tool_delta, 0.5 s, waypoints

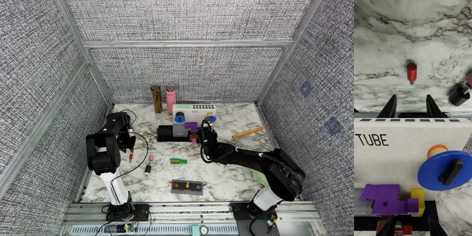R 151 734 506, 0 42 91, 100 1 -1, 41. L -286 819 417, 1 97 -23, 100 -1 0, 38. Camera 887, 0 78 63, 100 1 0

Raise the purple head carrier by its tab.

R500499500500500499501 L496500484500505501501
